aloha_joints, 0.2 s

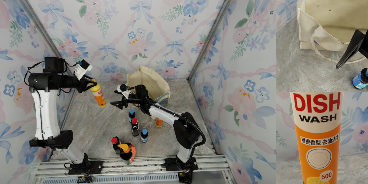R joints 39 103 74 25 -42 -2, 342 106 303, 17 98 -6, 99 -17 -2, 85. L joints 1 102 142 -90 41 37, 355 202 434, 49 -65 -59, -79 -61 1, 31. Camera -90 -32 918, 61 -1 -80, -3 -100 -1
[0.026, 1.776, 2.472, -1.570, 0.717, 0.652, 0.34, 0.673, 1.806, 1.298, 0.437, -0.738, -0.032, 0.92]

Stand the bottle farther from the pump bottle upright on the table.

[0.026, 1.776, 2.472, -1.570, 0.717, 0.652, 0.00, 0.681, 1.820, 1.313, 0.453, -0.742, -0.029, 0.92]
